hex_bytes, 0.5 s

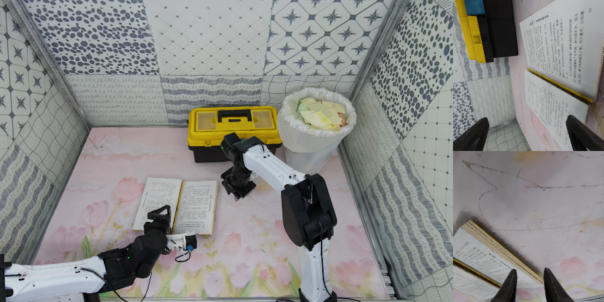R 25 797 456, -16 99 -2, 70 10 -71, 29. L -185 776 355, 16 43 89, -6 91 -42, 82. Camera 884, 0 78 63, 100 0 0

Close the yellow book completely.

800804805800800800A7F79C9E98B681668778B0BF
